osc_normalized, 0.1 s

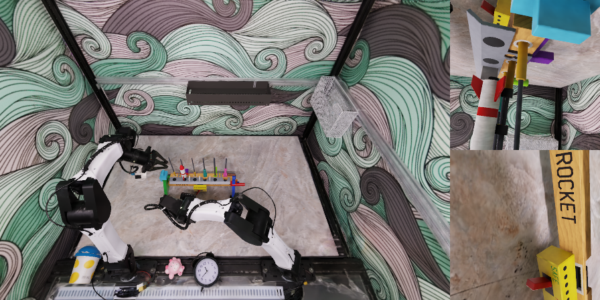R 284 105 60, 72 4 -69, 68 -17 71, 0. L 371 201 209, 16 -75 -65, 96 26 -6, 24. Camera -134 -53 896, 65 -1 -76, 0 -100 1

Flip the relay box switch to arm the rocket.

[0.010, 0.007, -0.013, 0.002, -0.009, 0.005, 1.00, 0.000, 0.000, 0.000, 0.000, 0.000, 0.000, 0.48]
